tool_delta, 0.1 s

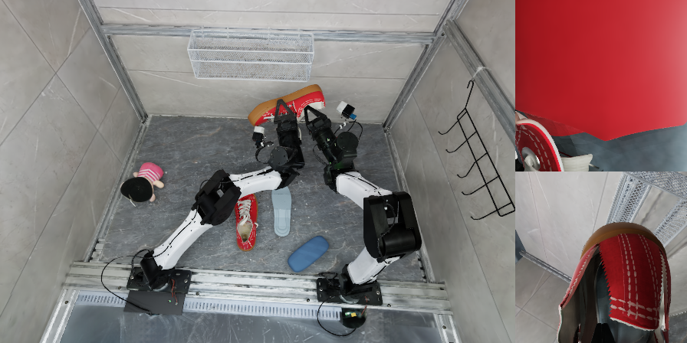R 155 591 631, -46 -29 84, 24 87 43, 0. L 78 615 658, -21 -39 90, -17 -89 -42, 86. Camera 938, 0 83 56, 100 0 0

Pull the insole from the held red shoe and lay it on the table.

R497503492498498502500 L500501496501501498459
